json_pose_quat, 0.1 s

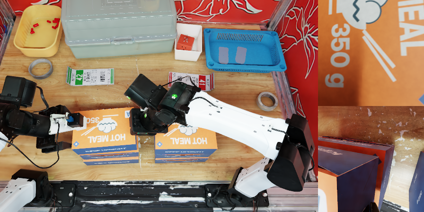R 160 13 156, 8 38 -92, 14 -92 -37, 0. L 148 198 157, 17 -55 -82, -99 -8 -15, 70. Camera -128 -16 852, 47 -4 -88, -1 -100 5
{"right": {"position": [0.160, 0.013, 0.156], "rotation": [0.193, -0.978, -0.059, -0.054], "gripper": 0.000}, "left": {"position": [0.148, 0.198, 0.157], "rotation": [0.144, 0.686, -0.664, 0.263], "gripper": 0.070}}

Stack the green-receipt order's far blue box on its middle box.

{"right": {"position": [0.175, 0.002, 0.130], "rotation": [0.163, -0.983, -0.048, -0.061]}, "left": {"position": [0.159, 0.204, 0.157], "rotation": [0.109, 0.684, -0.661, 0.288]}}
